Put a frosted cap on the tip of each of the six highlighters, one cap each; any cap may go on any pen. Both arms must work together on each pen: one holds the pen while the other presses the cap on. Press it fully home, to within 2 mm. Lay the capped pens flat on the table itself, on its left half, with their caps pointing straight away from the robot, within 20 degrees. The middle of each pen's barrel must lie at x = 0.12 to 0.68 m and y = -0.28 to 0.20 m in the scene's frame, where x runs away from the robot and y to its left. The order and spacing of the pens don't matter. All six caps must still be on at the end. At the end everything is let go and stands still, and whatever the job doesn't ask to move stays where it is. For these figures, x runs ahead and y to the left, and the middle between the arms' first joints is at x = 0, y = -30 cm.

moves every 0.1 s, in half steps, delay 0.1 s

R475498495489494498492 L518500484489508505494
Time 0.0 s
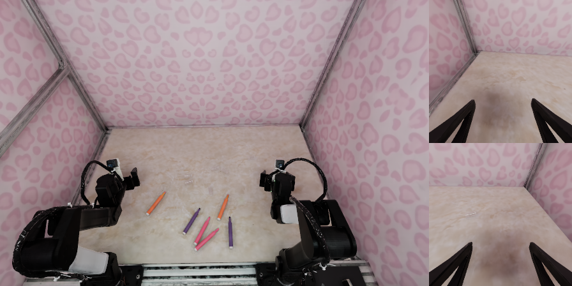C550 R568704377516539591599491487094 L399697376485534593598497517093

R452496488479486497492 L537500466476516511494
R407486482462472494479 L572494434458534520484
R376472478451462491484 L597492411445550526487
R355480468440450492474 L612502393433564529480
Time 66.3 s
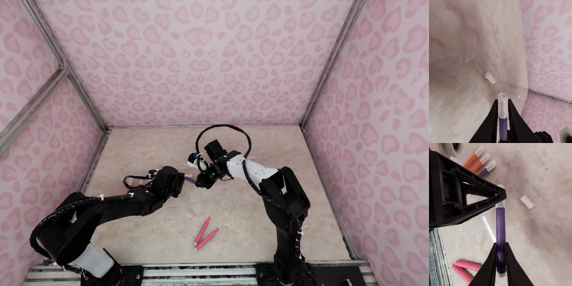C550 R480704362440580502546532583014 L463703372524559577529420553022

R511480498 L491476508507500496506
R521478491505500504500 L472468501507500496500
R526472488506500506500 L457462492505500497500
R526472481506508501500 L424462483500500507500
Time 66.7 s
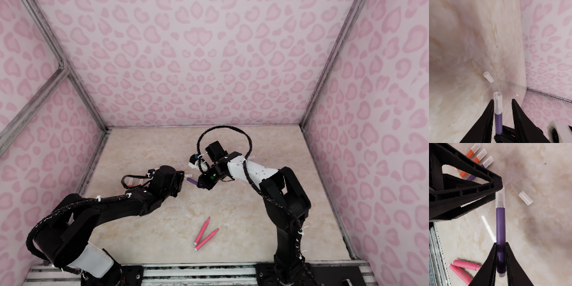C550 R482705361441581503547532582014 L461700372526558577527419552031

R516472477505514497500 L400472475491500520500
R471480481506538484500 L362498471478500543500
R428490485506560472500 L339522466464502562500
R394500483510580467500 L325540462454504576500
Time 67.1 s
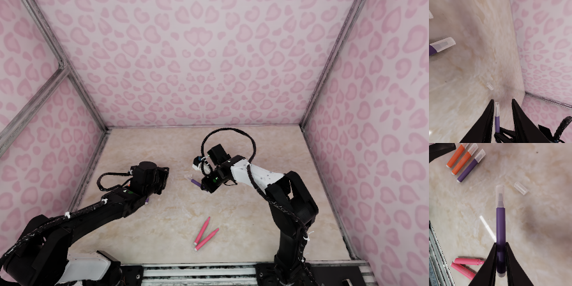C550 R484706358447585509558528577014 L444693371518561577531422554031

R387502499515596469500 L325534462449506579500
R402514514520610472500 L325526459449510579500
R418522518523616473500 L321520459449510579500
R423528514529612479500 L319520461447510580495
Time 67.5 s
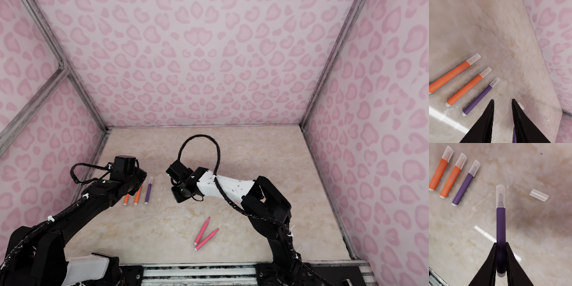C550 R461708353468590530585512552014 L416696367493578562552450569031

R427534509536606481500 L320522462444510579495
R452548507529578486500 L355520468450510566500
R478560507521552489500 L385514474458510553500
R513548508511532488500 L431504485474508536500
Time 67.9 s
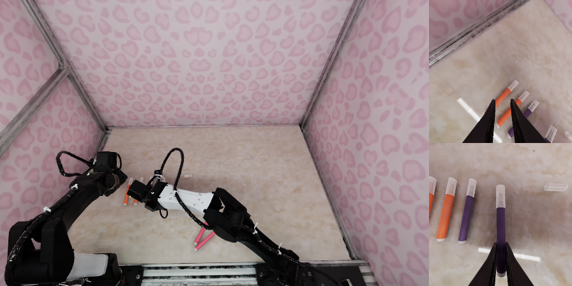C550 R443717351491586550599502514014 L391699362468584544564485575027

R518524517509520492500 L460498493485506524500
R513506516509512496500 L476494499491502515500
R512512511507506496500 L482494502493500512500
R512510511506504494500 L484496501495498510500
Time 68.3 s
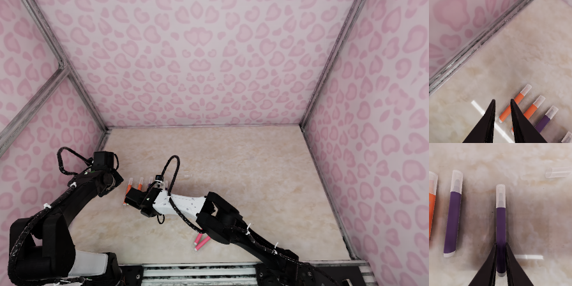C550 R443722351497585553600500505014 L386700361462583540569497573027

R513512508505504492500 L485496503495496508500
R514510507505502492514 L488498500497496507500
R514508507503502493505 L491498501
R514506507503502493507 L494500499
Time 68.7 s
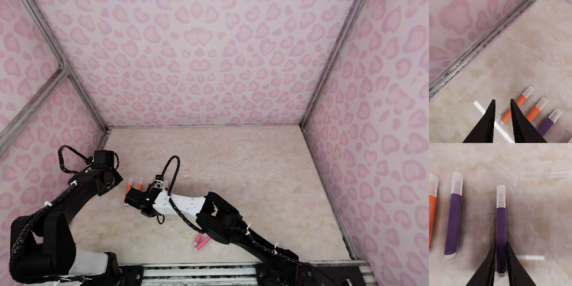C550 R443722352497584554600501504021 L384699361459583538568500573027

R514502507502502492500
R514468507502500492500
R515434509502500492500
R525422524493468490500 L527502490498510497500
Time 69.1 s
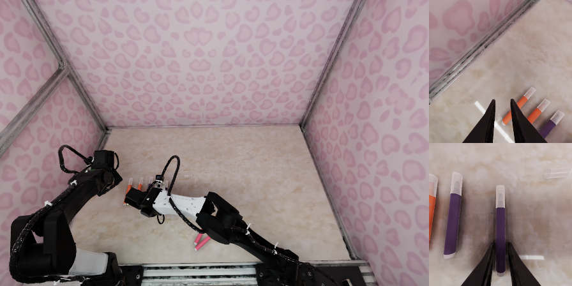C550 R443721352497584554600500504024 L384699361457582537568501574027

R534420537482438488500 L553506479494520494500
R548438548478408488506 L601512458488538493500
R537440557477390498506 L642516436486554490500
R524452551484376508506 L664522419485564488500
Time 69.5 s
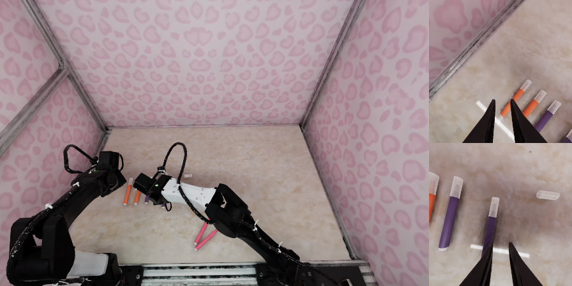C550 R450716358492590543596496528028 L392699359462583540575503566027

R507460541489366517500 L668526414484566487500
R502466532499360524500 L667530412485566488500
R501462528506358532500 L666532411486566490500
R502454529516360542505 L662534408491564489500
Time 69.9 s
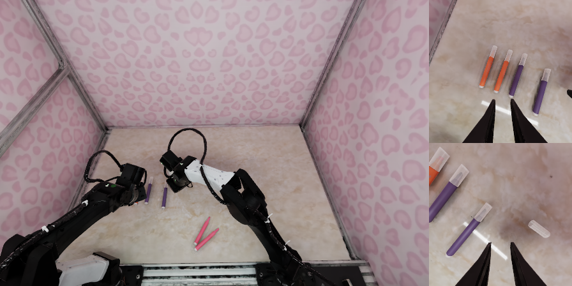C550 R458716369470593521568505573032 L420701349480586546594504533027

R502446532523364550505 L657530412493562490500
R511466538527378552505 L657528414498560489500
R518488546528390551500 L658526421502558489500
R515514538520420537500 L658530423508558490500
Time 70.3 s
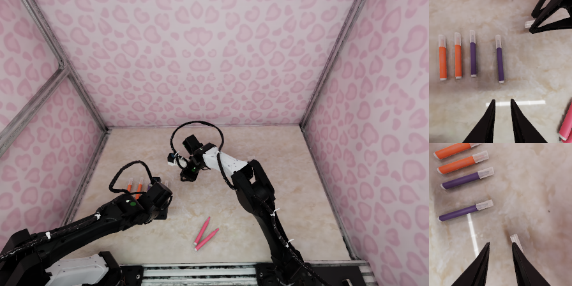C550 R463713379445584503517508598038 L447704335501588548600503494027

R514528525512446526500 L658530428513556491500
R502514499504466517500 L652534437515546490500
R487492484502476513500 L649540443517538489500
R482478483500482512500 L622536463514520488500
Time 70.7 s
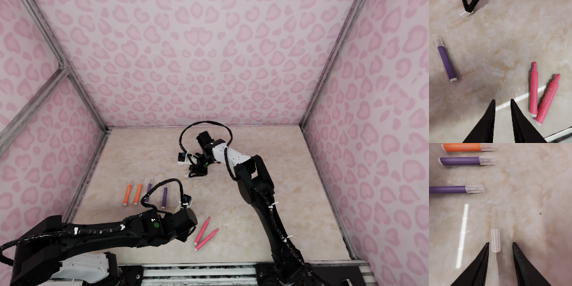C550 R468719386438578495495502600039 L471711322516586548592505461027

R483476485499486510500 L600528478511508483500
R486480485498490508500 L562508493508498483500
R487484484495490508500 L536496500505494485500
R488488486496492505500 L520490501504494488500
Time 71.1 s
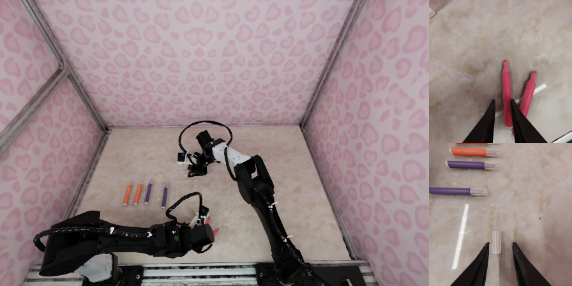C550 R467718385436576493491501600039 L483717318521584549588505454027

R491492489498494504500 L516492499502496489500
R497500492 L511496498502498492500
R501508494 L509498496501500494500
R503508498 L507498496
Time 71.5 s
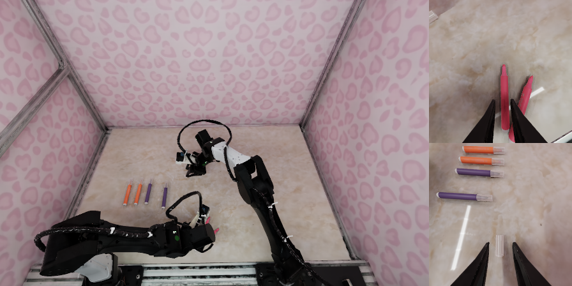C550 R465715384434575491487501599039 L485716318523583551589503455027

R503508501 L502500496
R503508501
R503506501
R503504501 L496502498
